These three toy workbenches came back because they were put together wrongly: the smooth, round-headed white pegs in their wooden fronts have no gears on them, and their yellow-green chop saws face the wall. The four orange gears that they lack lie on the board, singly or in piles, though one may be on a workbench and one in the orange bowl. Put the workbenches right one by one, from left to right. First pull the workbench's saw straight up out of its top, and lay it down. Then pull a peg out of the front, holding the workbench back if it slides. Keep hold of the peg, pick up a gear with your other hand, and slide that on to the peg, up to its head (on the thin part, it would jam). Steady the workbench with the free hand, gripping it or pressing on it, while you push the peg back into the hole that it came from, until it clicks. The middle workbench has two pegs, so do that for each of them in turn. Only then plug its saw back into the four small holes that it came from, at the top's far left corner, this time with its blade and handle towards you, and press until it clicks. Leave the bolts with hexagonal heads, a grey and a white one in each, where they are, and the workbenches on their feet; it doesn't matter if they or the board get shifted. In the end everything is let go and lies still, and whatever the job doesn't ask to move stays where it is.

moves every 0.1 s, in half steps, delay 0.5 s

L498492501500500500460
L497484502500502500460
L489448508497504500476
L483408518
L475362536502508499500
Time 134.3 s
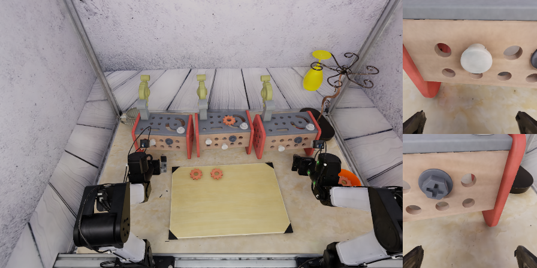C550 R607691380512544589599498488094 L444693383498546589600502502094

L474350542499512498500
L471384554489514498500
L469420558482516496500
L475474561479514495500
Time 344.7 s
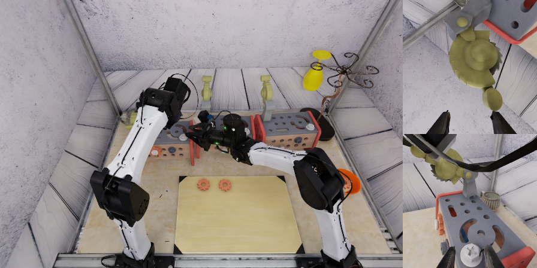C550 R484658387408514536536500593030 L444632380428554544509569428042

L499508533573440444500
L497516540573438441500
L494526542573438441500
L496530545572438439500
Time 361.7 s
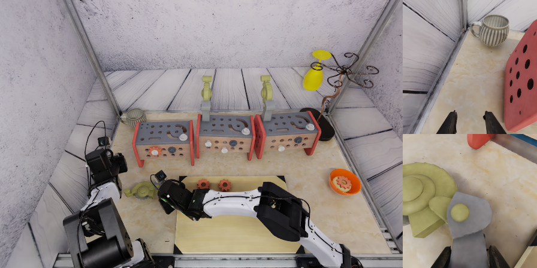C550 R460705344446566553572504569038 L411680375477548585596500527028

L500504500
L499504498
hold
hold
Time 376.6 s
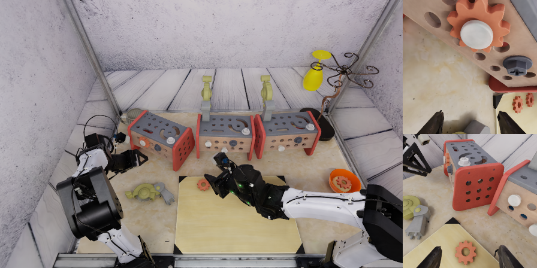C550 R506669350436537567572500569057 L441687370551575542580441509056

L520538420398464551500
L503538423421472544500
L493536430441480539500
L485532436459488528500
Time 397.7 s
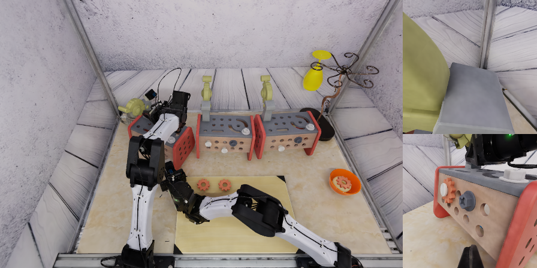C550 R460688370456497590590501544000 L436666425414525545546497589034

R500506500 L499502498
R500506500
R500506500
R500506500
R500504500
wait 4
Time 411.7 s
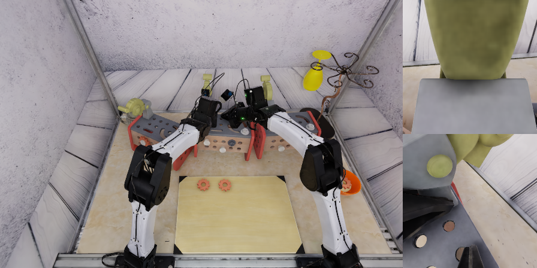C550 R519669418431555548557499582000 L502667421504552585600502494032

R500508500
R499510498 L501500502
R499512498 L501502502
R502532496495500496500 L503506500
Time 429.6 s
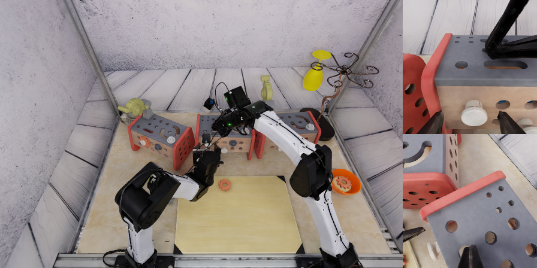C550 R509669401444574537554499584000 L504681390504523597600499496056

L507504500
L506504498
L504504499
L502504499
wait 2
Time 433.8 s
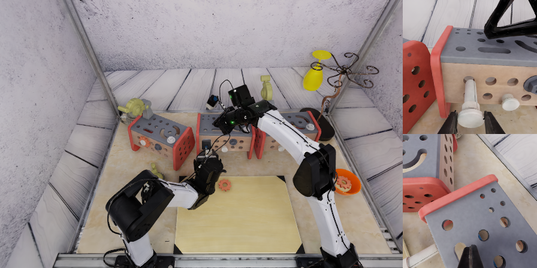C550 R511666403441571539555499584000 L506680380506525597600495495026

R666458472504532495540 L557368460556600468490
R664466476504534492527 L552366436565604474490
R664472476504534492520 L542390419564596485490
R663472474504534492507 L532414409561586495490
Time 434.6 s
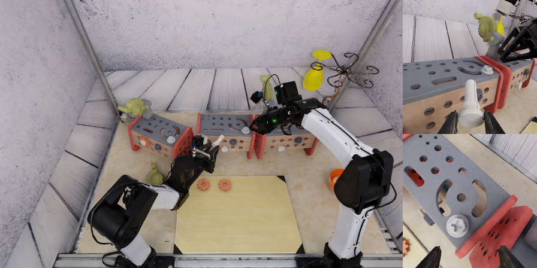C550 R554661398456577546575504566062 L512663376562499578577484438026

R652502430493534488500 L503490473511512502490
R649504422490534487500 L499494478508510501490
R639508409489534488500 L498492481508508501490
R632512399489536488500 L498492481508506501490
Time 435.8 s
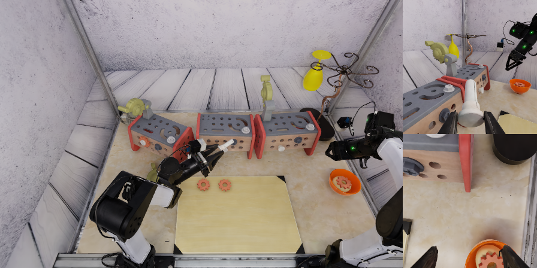C550 R627674369492588547600504509065 L516655364585483549550500413026

R514526502503504490500
R514520509503502490500
R512514506501502492500
R511506504500502493500
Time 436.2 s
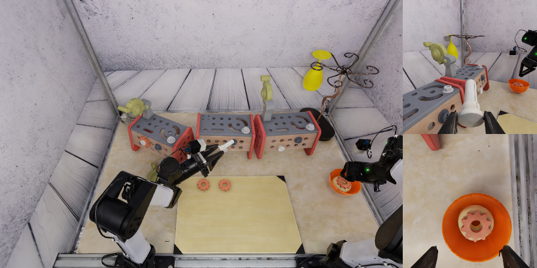C550 R637685351500592540599505489065 L516654364586482549549501413026

R507500500500502493500
R506496498
R504498495
R502498493
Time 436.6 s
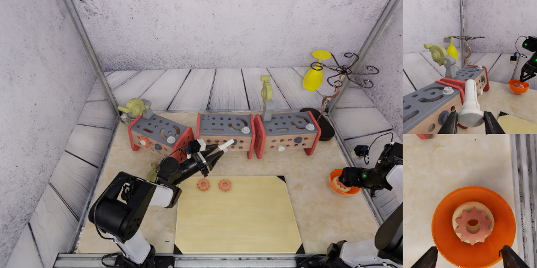C550 R638689351501591541599503489065 L516654364586482548549501413026

R502498493
R502498493
R501496494
R498496497
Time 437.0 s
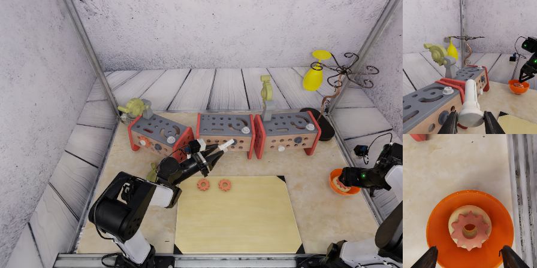C550 R639690352503591542599502488065 L516654364586482548549501413026

R498494497
R496494498
R496494498
R497494500
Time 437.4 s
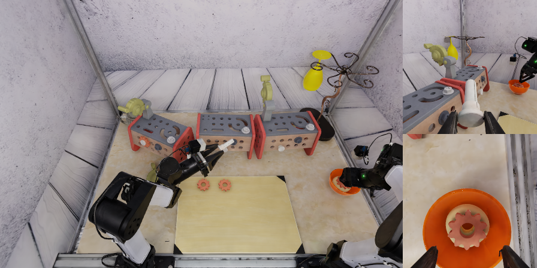C550 R639690352505591541599500488065 L516654364586482549550501413026

hold
hold
hold
hold
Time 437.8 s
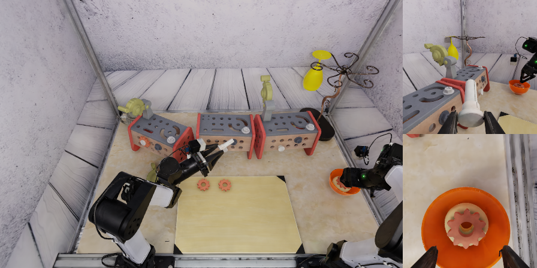C550 R639690351505591540599500487065 L516654364585482549550501413026

R501502504
R501504504
R500516510
R500526513503500500500
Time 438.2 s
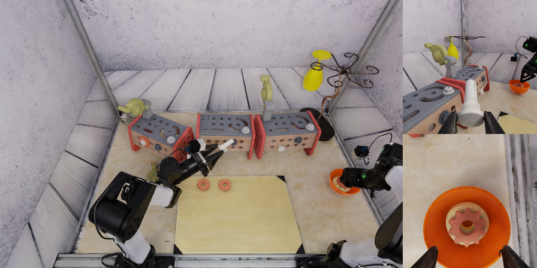C550 R639690351505591540599500487065 L516654364585482549550501413026

R502536516
R503542518
R504542519503502500500
R504538519
R505534516
R508530517
R506526515
R506524511
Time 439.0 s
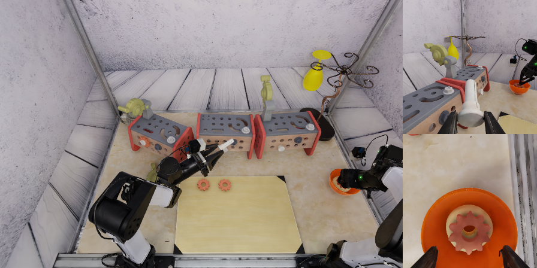C550 R638693352505591541599500487065 L516654364585482549550501413026

R504518509
R504516505
R502516503
R502516503
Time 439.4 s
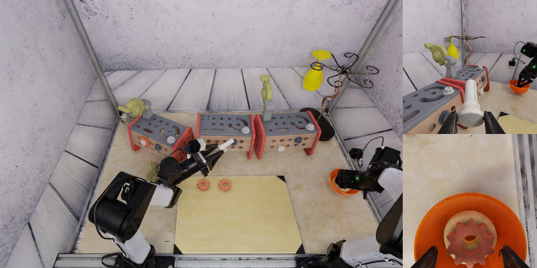C550 R639697354505591542599500487065 L516654364585482549550501413026

R502518503
R501516502
R500510500
hold
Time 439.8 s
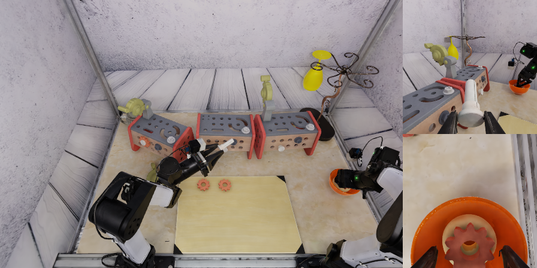C550 R639697355506590543599500487065 L516654364585482549550501413026

hold
hold
hold
hold
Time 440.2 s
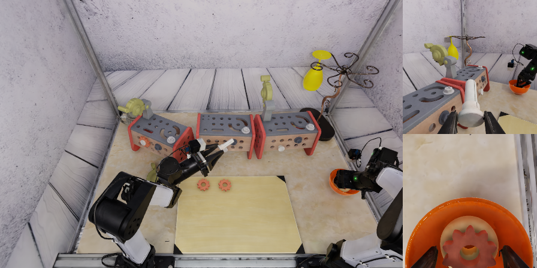C550 R639699355505591542599501487065 L516654364585482549550501413026

R500500500500500500471
R500500500500500500471
R500500500500500500484
R500500500500500500488
R500500500500500500488
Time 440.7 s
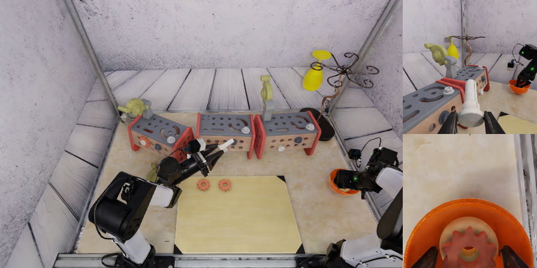C550 R639699355505591542599500487065 L516654364585482549550501413026

R500500500500500500488
hold
hold
R500498500
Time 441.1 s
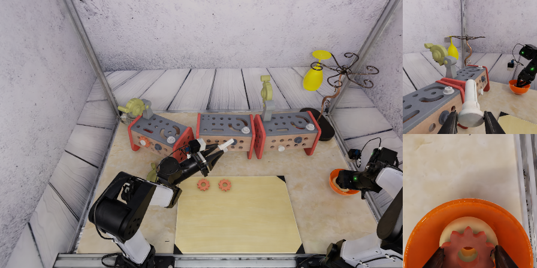C550 R639699355505591542599500487050 L516654364585482549550501413026

R500496500
R498482501
R497468502501498502490
R479444518504494509490
R465418536509490516490
R431396561516482528490
R402390573519478538490
R374398571515472551490
R358412568511470559490
R345424560504468566490
R339428555503468568490
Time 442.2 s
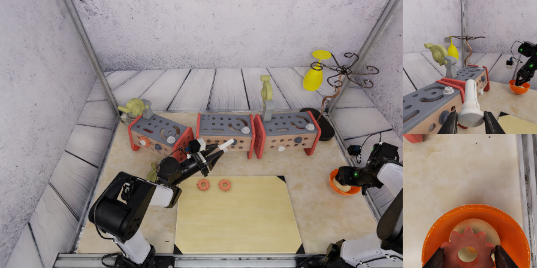C550 R636691360500590544599504491050 L516654364585482549550501413026

R333428550500466570490
R331426544497466570490
R331422534492464570490
R329418525490464570490
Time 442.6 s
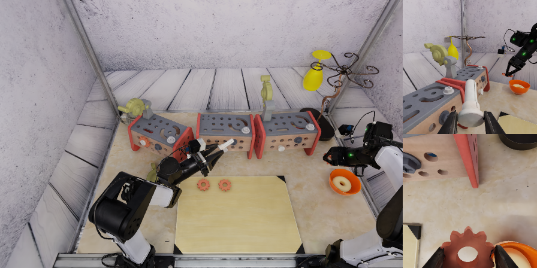C550 R617678373474583549596526507050 L516654364585482549550501413026

R330412512485462571490 L501500502
R331408501482462570490
R334404488477458569490 L509498508
R337402479474456569490 L516498511502498499490
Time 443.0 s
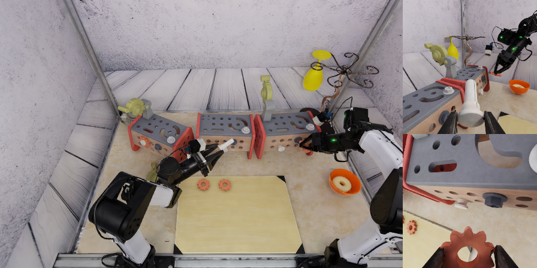C550 R592670381443572540582553522049 L516654364585482549550501413026

R350408469470458564490 L524498519
R363414460468458561490 L531502522
R399432461471468549490 L529504523
R426444468479476538490 L525504521
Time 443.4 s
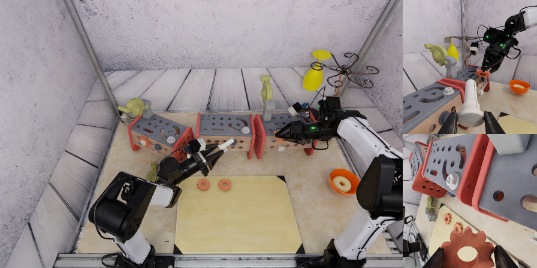C550 R566661384418553522558575531049 L516653364585482549550501413026

R462458479486486525490 L518510517
R482466489494492519490 L511512512
R495474496496496515490 L506514508
R498478497498496511490 L506514505
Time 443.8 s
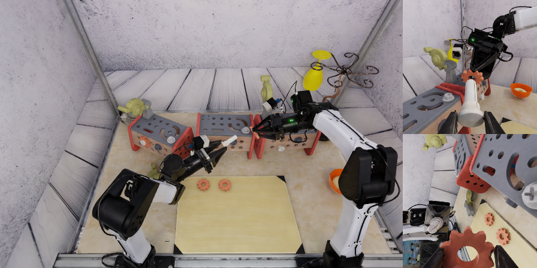C550 R542652381405532498530591529049 L520651367585480548550502413026

R498482494500496510490 L505512504
R500482493500496510490 L505512504
R500482493500496510490 L504512502
R500484493499496508490 L504510502
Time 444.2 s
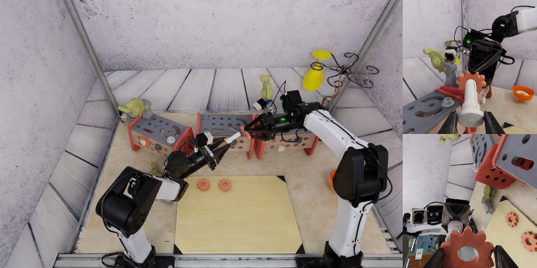C550 R538649379404525493523594525049 L522651369585480549550501414026

R499488496499498506490 L503506500
R500492497
R502496499
hold
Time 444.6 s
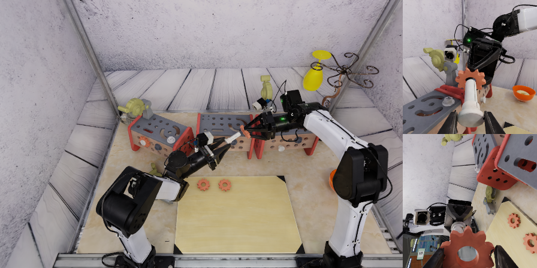C550 R537648379403523492521595524049 L522652369585481550551501414026

hold
hold
L501500502
L502498503500502503490
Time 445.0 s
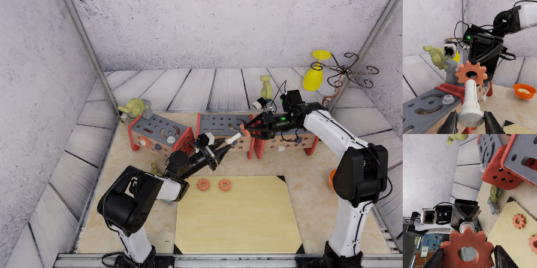C550 R537647378403521491518595524049 L522652369585481550551501414026

L504498505501506504490
L505498506500510507490
L504498505500512507490
L501502502499512508490
L498506501498508507490
L497506500498504504490
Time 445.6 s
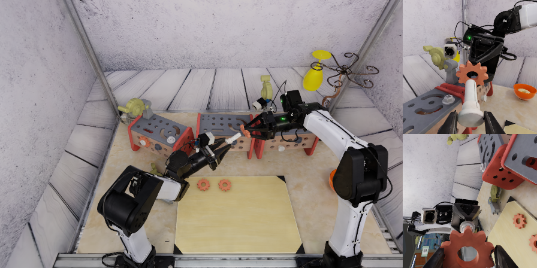C550 R537647378403521490518596524049 L523652370585482550551501414026

L496502498
L496500498
L496498498
L494498499
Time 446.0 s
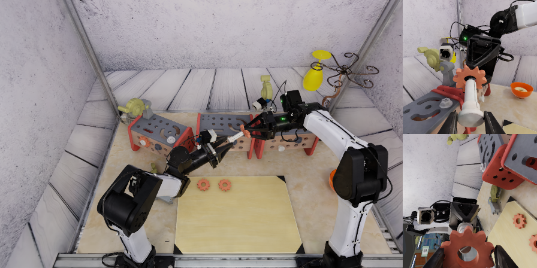C550 R537647378403520490518596524049 L524651370587484546547503412026

L496498501
L497498500
hold
hold
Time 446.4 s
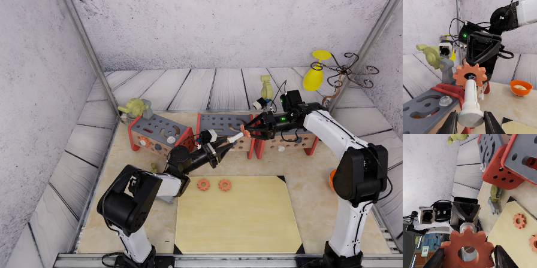C550 R537647378403520490518596524049 L524652370588485545546503411026

hold
hold
hold
hold
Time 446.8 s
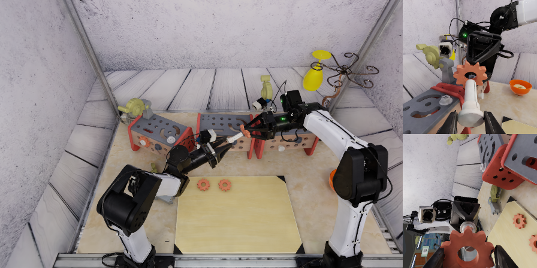C550 R537647378403520490518595524049 L524652371588485545546503411026

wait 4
L502496499
L503496500
L504494502
L507492502
L511490504
L516490508
L521488512500500503490
L526492515496500505490
L532496516491498512490
L534496519487496520490
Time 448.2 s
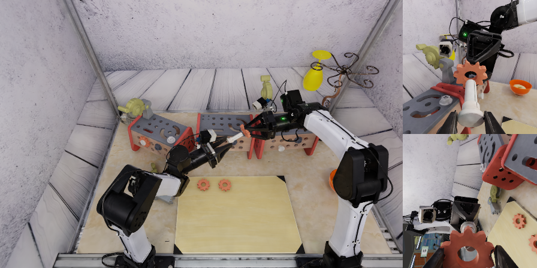C550 R537647378403521491518595524049 L524652371588485545546503411026

L532496519483496525490
L529490519484496529490
L525498517485496526490
L522508513485496524490
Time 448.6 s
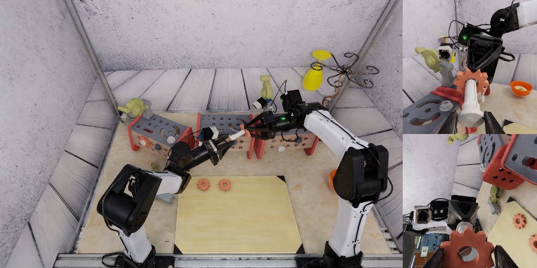C550 R537647378403521491518595524049 L526650372589486544545504411026

L518510511489494516490
L517510510493496510490
L516502508498496501490
L514500509501498494490
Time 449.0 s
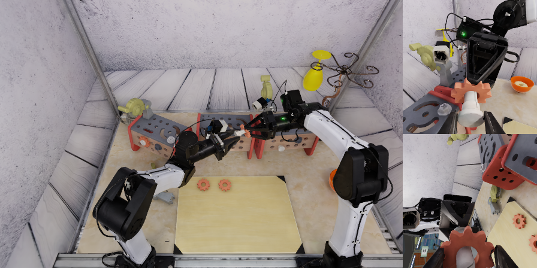C550 R537647378403521491518595524049 L531647375589497545545504411026

L514498509505498486490
L516498511510500480490
L514500509509500476490
L511496504511500474490
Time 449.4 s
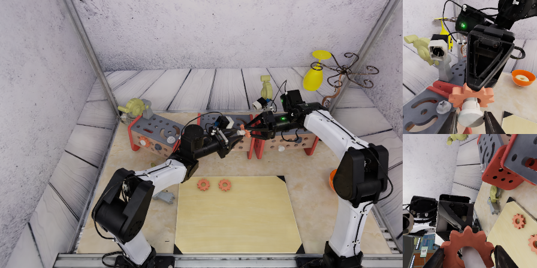C550 R537647378403521491518595524049 L533648376589505546545504411026

L510496503509498476490
L510494503509498478490
L508496504505498484490
L505496504503498488490
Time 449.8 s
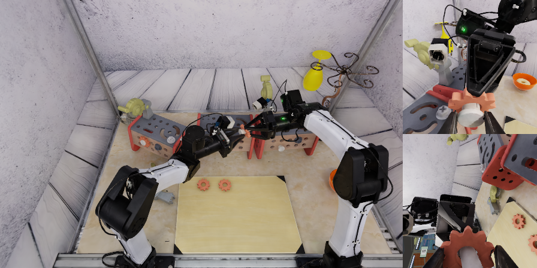C550 R537647378403521491518595525049 L535648377589499545545505411026

L502498503501498492490
L502498503501498492490
L501498502502498493490
L501498502502498493490
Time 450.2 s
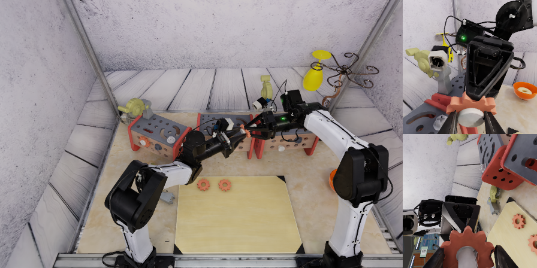C550 R537647378403521491518595524049 L536647377589490544545505411026

L501500502501496494490
hold
hold
hold
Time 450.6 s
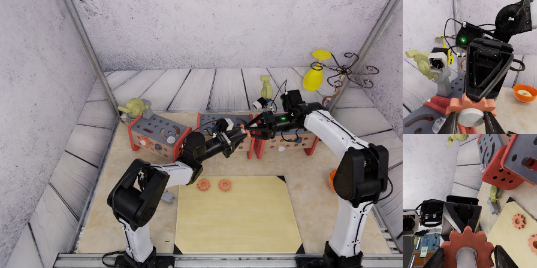C550 R537647378403521491518595524049 L537647377589487544545504411026

hold
hold
R500500500500500500519
R500500500500500500519
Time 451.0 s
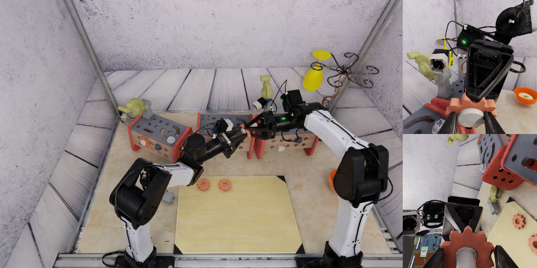C550 R537647378403521491518595524049 L537647378588485545546504411026

R500500500500500500514
L502506499
L502508499
L502508499
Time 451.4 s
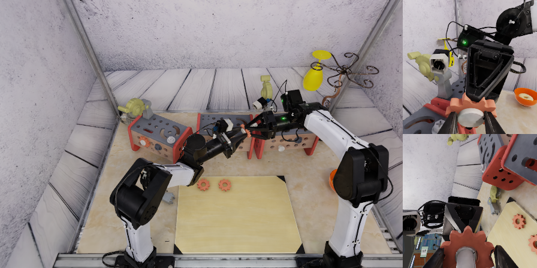C550 R537647378403521491518595524051 L537647378588484545546504411026

L502508499
L503508498
L502508499
L502506499
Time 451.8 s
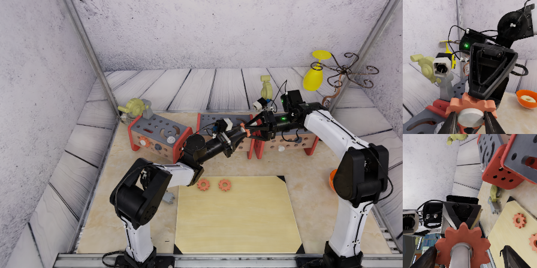C550 R538647378403521491518596523067 L536646378587483546547504412026

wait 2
R510496507 L499500498
R518494511 L496500498
R532490519502498499500 L487502492
R543496528 L476506485
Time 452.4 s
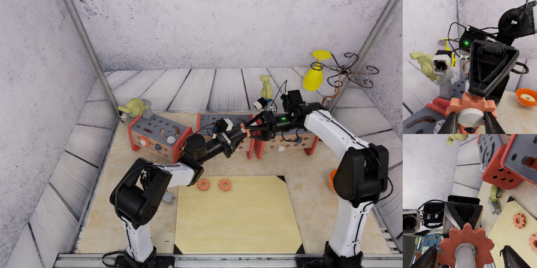C550 R538647378403521491518595524067 L537647378587485546547503412026

R534516522506496491500 L462520476497490500490
R519530506511492484500 L449516471498480497490
R481550502533486471500 L437504469500458493490
R452568513553482458500 L431496474502438489490
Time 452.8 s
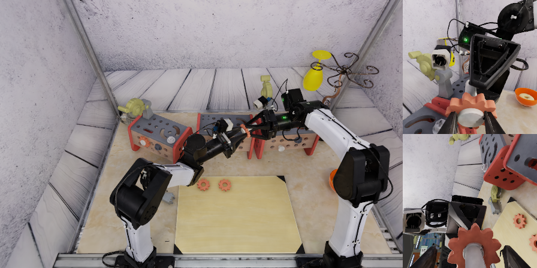C550 R539643379403521491518594528067 L537647378588484546547503412026

R426582538570482450460 L422504486500420490490
R412588566583484448460 L416514498500410493490
R410584600593492448460 L398532521498398497490
R412578623599498449471 L388546533497392500490
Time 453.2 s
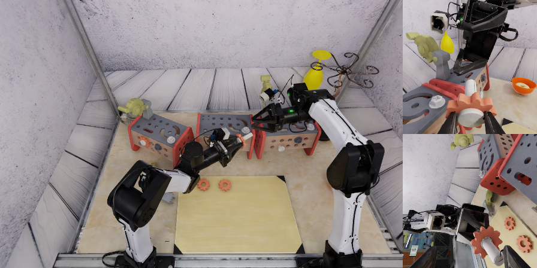C550 R544642383403525493521591535067 L532657373586492550550498413026

R414572636598506454481 L386556537497394502490
R417568639597508460500 L390574537495398506490
R435570620578512467500 L406562535490418507490
R450570607564512475500 L425538533489436506490
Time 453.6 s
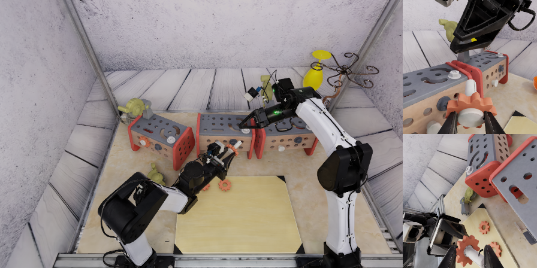C550 R529650386412548496532563571019 L523666368563498578578495437026

R475560581541512482500 L451502539487458500490
R490556560526510488500 L471496539482474499490
R498554541513508490500 L481500529480484500490
R499552528506506491500 L481496524482488499490
